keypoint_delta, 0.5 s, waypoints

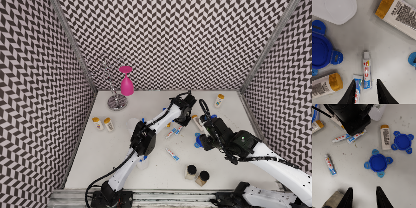R 226 688 345, -15 83 54, 93 -6 36, 33. L 144 819 516, 15 96 22, 80 1 -60, 33. Camera 887, -1 78 63, 100 2 0

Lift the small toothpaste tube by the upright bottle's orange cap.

R500500500496501498504500502 L500508500502502488496503494
